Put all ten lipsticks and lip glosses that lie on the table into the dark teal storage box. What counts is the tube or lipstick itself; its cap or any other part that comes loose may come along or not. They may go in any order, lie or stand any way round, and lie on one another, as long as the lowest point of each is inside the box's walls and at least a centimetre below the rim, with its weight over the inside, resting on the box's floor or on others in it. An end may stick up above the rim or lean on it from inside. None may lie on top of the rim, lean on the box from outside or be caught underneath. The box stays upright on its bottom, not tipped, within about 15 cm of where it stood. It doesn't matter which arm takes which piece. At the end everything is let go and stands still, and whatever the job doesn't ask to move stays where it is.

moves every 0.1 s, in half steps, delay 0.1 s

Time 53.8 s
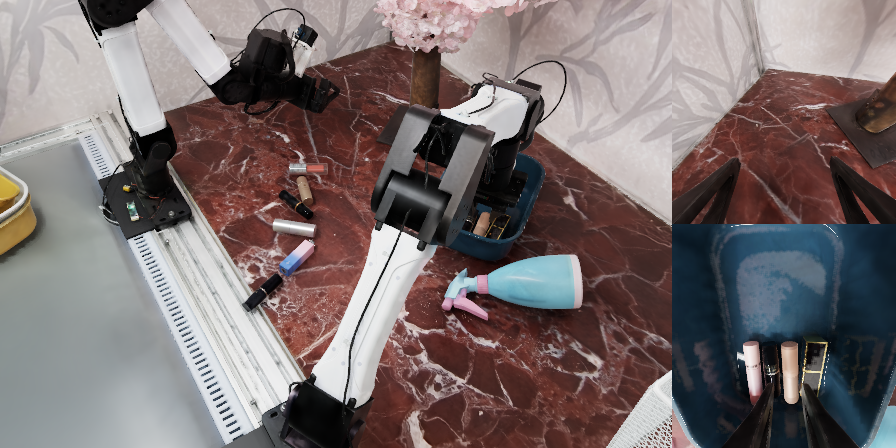C545 R564671425507599515588501453031 L493661515558541570577501436093

R509530497
R509528497
R506518499
R504504501
R502496502
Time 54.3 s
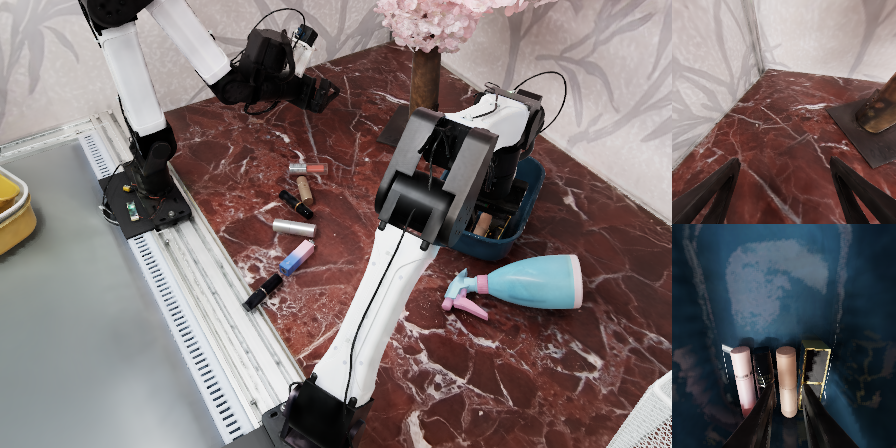C545 R565675425507599513588500452031 L493661515558541570577501436093

R500496502
R492480499
R485462495
R469440493
R453418488
R436400483502502498509
R423390487504502499509
R413398486504504499505
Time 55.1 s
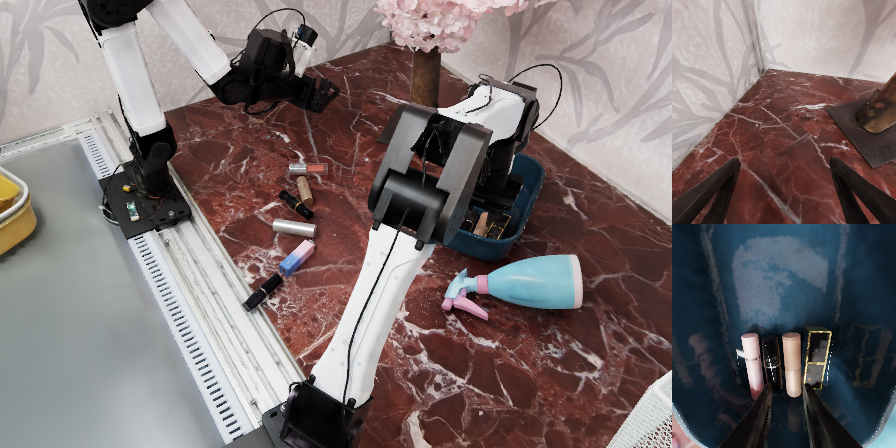C545 R557666423507599513587500451039 L493661515558541570577501436093

R412412481
R409430475
R407438474500506500500
R407442474500506500500
R405444476502508498500
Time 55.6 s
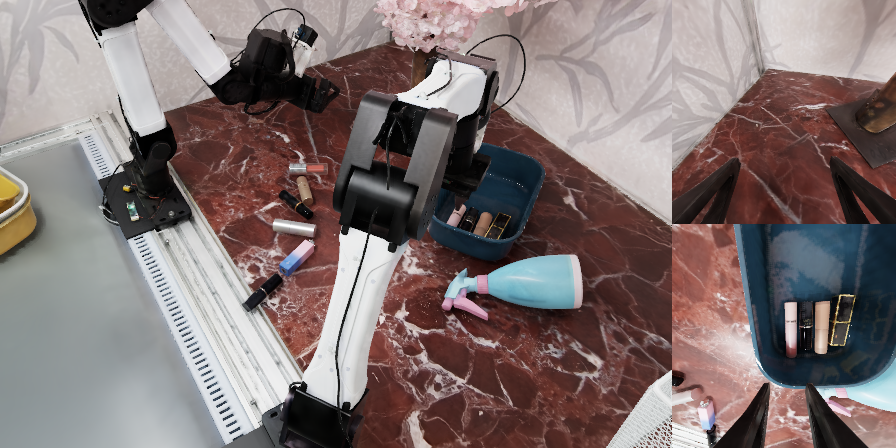C545 R543658421507599512587500450039 L493661515558541570577501436093

R407448474502508498500
R407454474504508499500
R409460475504508499500
R409466475504508499500
R409470477504508499500
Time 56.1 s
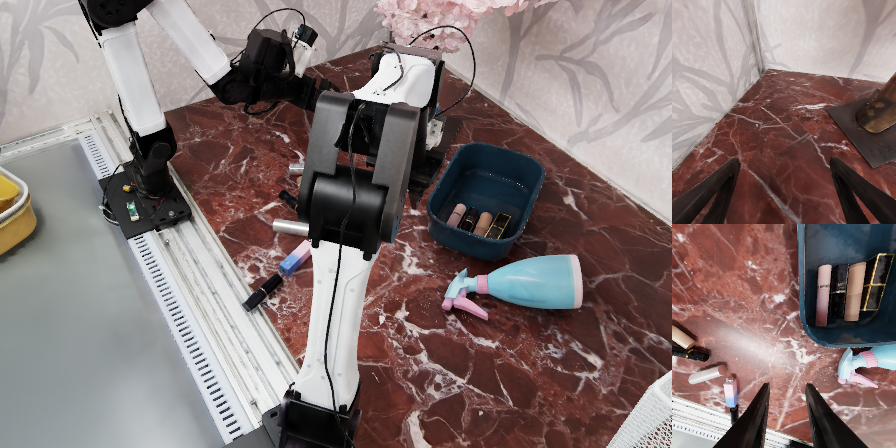C545 R523655416507599510586499449039 L493661515558541570577501436093

R410474479506510499500
R412480479507510497500
R414484482509510497500
R416490482509510497500
R417492484509510497500
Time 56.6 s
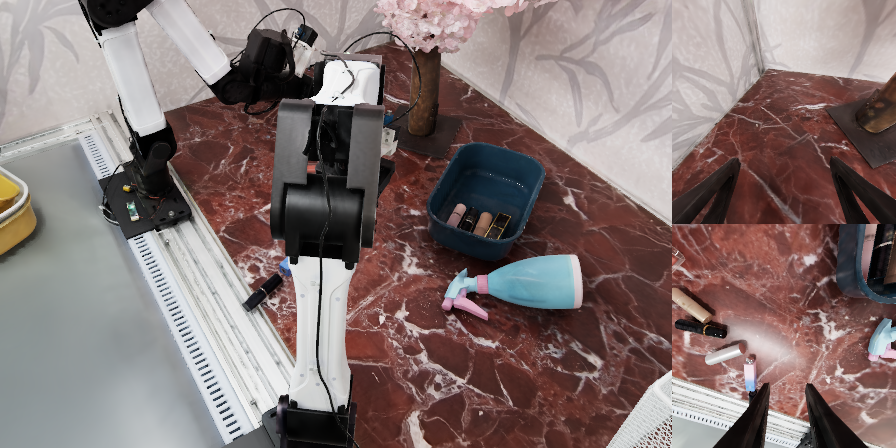C545 R504657412508599508585497447039 L493661515558541570577501436093

R421500485509510497500
R423504487511510498500
R427514488511510498500
R433518491511510498500
R456506497512510500500
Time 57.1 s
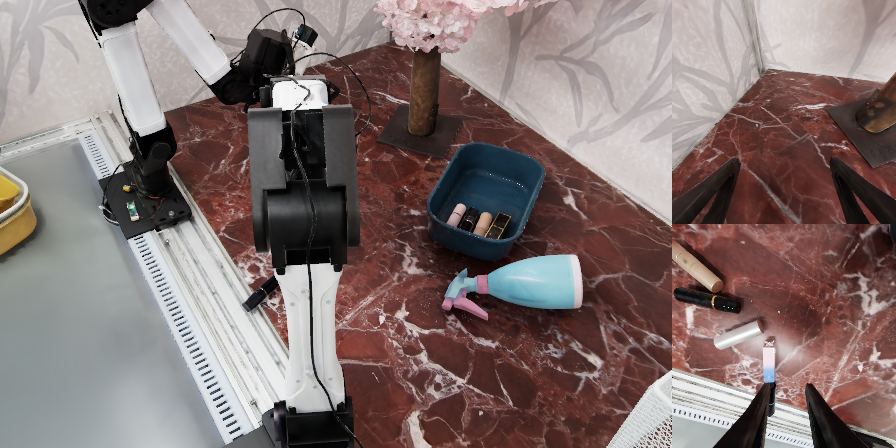C545 R489664408510599508584496445039 L493661515558541570577501436093

R467508501512510500500
R477510502510508500500
R477514502509506497500
R475512502508504499500
R483512503506502499500
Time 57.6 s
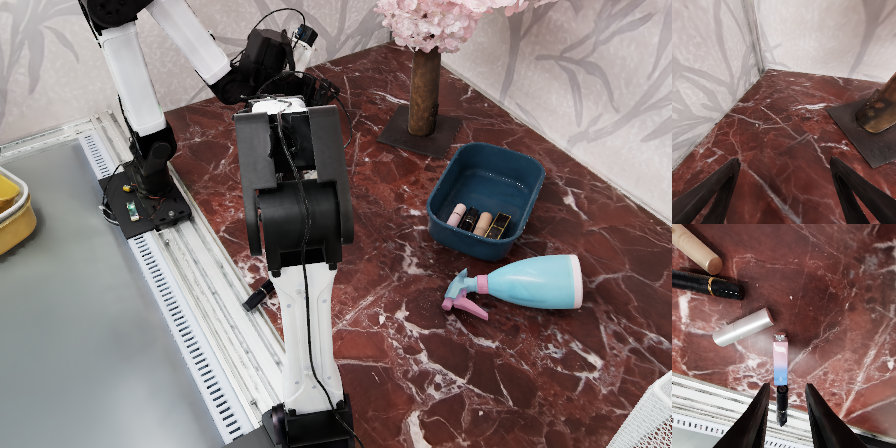C545 R485669408510599510581498442039 L493661515558541570577501436093

R493512503
R497512504
R497514504
R500518502
R500518500
